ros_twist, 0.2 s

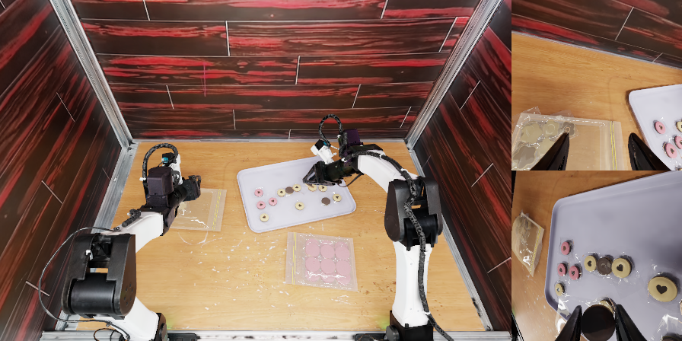R 480 -127 88, 18 67 -72, 32 -73 -60, 29. L 444 258 139, 85 -21 -49, -6 -95 30, 53. Camera -126 52 899, 63 0 -78, 0 -100 0

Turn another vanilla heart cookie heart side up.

right_twist: {linear: {x: 0.036, y: 0.039, z: 0.050}, angular: {x: 0.90, y: 1.28, z: -0.81}}
right_gripper: {position: 0.026}
left_twist: {linear: {x: 0.093, y: -0.110, z: 0.038}, angular: {x: -0.33, y: -0.26, z: -0.07}}
left_gripper: {position: 0.054}
